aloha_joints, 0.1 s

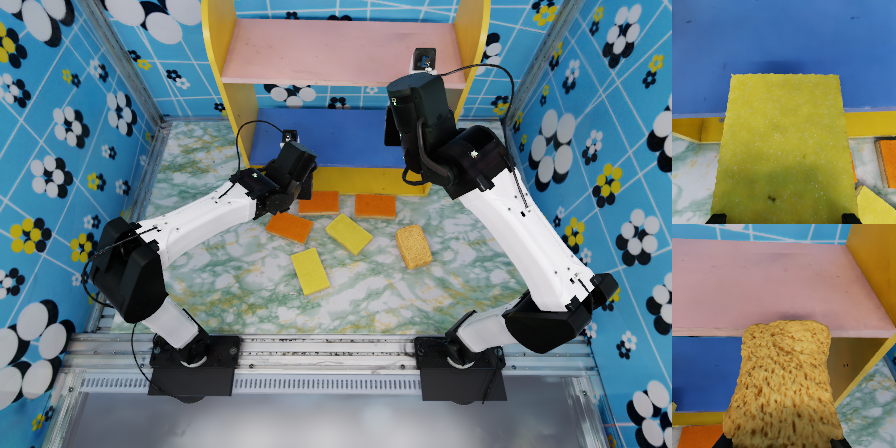R joints 40 82 104 -54 39 19, 347 -157 426, 90 -7 -42, -6 -100 3, 45. L joints -40 93 72 -29 -26 -27, 372 80 186, 72 -4 -70, -7 -100 -1, 55. Camera -151 -25 899, 49 1 -87, 0 -100 0
[-0.707, 1.629, 1.264, -0.514, -0.449, -0.470, 0.58, 0.690, 1.427, 1.817, -0.949, 0.673, 0.338, 0.47]

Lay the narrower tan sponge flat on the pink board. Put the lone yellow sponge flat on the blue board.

[-0.708, 1.633, 1.267, -0.507, -0.476, -0.485, 0.45, 0.634, 1.520, 1.995, -0.961, 0.598, 0.270, 0.34]
